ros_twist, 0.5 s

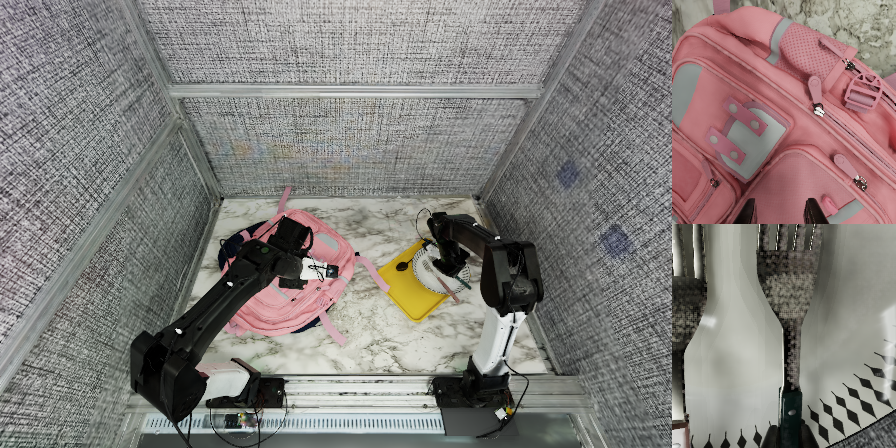R 341 -334 54, -9 -38 -92, 55 -79 27, 10. L 267 151 195, 37 -24 -90, -91 10 -40, 26. Camera -127 65 886, 64 0 -77, 0 -100 0

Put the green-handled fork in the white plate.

right_twist: {linear: {x: 0.000, y: 0.000, z: 0.000}, angular: {x: 0.00, y: 0.00, z: 0.00}}
right_gripper: {position: 0.000}
left_twist: {linear: {x: -0.002, y: 0.031, z: 0.004}, angular: {x: 0.00, y: 0.00, z: 0.00}}
left_gripper: {position: 0.026}
